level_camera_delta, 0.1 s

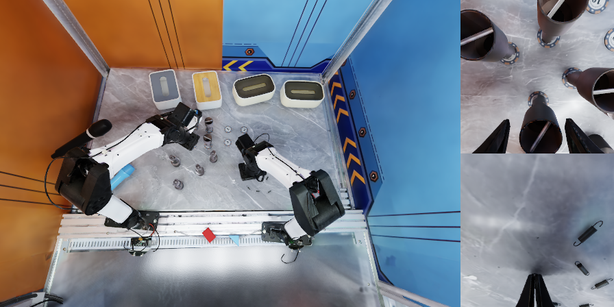R 128 831 194, 1 100 -9, 98 1 19, 4. L -130 768 336, 17 94 28, 84 1 -55, 59. Camera 849, 5 94 33, 100 -5 0

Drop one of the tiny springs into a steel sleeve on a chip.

R465449529525488513496 L497463495502500498501
